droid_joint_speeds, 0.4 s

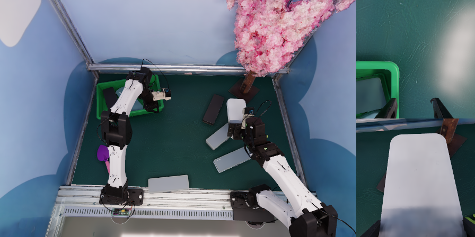R joints 19 58 41 -22 11 13, 311 -238 176, 77 5 -64, 1 -100 -6, 89. L joints -11 130 121 -77 18 63, 434 168 108, -2 -31 -95, -96 -26 10, 44. Camera -88 38 989, 46 1 -89, 3 -100 0

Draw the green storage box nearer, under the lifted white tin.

[-0.03, 0.01, -0.12, 0.09, -0.01, -0.01, 0.47, 0.01, 0.00, -0.09, 0.07, -0.03, 0.10, 0.51]
